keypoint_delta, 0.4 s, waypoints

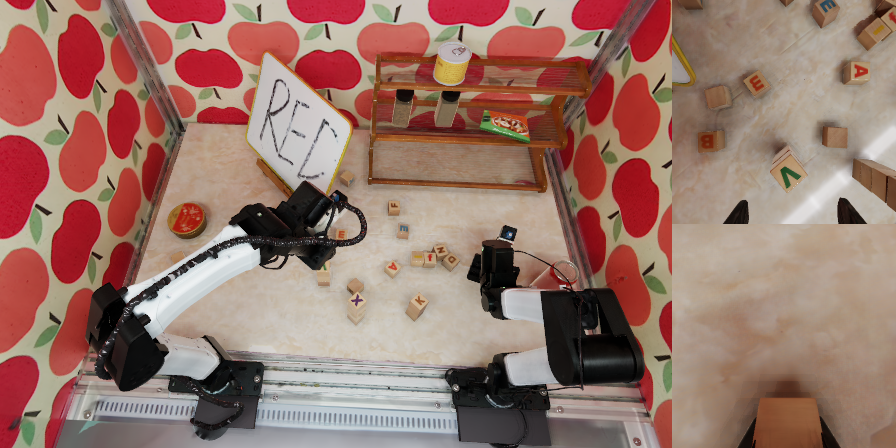R 378 933 434, 31 68 67, 92 -4 -39, 30. L -40 767 396, 31 89 34, 74 0 -67, 48. Camera 955, -1 86 51, 100 1 0

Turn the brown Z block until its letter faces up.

R506511508504458527482461542 L500500500497500503503500497
